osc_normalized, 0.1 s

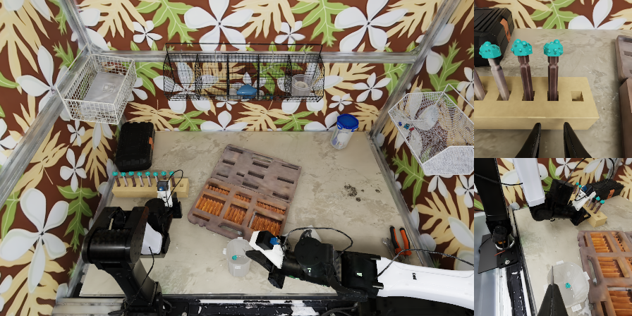R 101 28 228, 33 85 -41, 93 -36 -1, 2. L 376 305 50, 93 1 -37, 2 -100 1, 22. Camera -116 60 885, 63 0 -78, 0 -100 0

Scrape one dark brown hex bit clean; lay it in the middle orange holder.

[0.000, 0.000, 0.000, 0.000, 0.000, 0.000, 1.00, -0.001, 0.000, -0.005, 0.006, 0.000, 0.003, 0.53]
